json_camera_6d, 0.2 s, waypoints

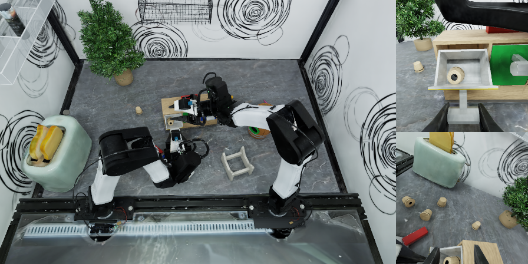R -89 -68 865, -96 11 26, -8 -99 14, 41. L -89 11 945, -17 -74 65, 99 -14 9, 33. Camera 881, 1 -51 -86
{"right": {"position": [-0.089, -0.068, 0.865], "rotation": [-0.272, -0.114, -0.956, -0.079, -0.987, 0.140], "gripper": 0.041}, "left": {"position": [-0.089, 0.011, 0.945], "rotation": [-0.030, -0.653, -0.756, 0.986, -0.145, 0.086], "gripper": 0.033}}

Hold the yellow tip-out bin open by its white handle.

{"right": {"position": [-0.092, -0.070, 0.865], "rotation": [-0.277, -0.126, -0.953, -0.091, -0.983, 0.157], "gripper": 0.040}, "left": {"position": [-0.089, 0.011, 0.946], "rotation": [-0.023, -0.651, -0.758, 0.986, -0.138, 0.088], "gripper": 0.027}}
